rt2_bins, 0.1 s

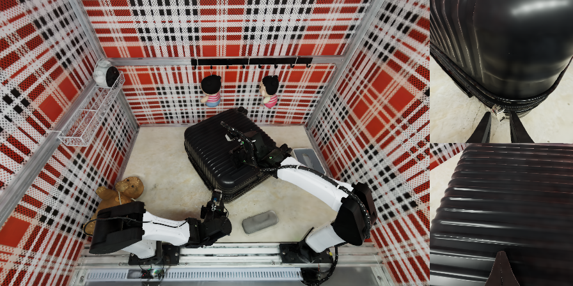R 353 -16 230, 61 48 -63, 62 -79 0, 0. L 190 45 110, 90 -25 -37, -27 -96 -1, 20. Camera -121 55 878, 64 0 -77, -1 -100 -1

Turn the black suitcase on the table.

0 128 128 128 128 128 128 255 129 128 127 129 128 128 196
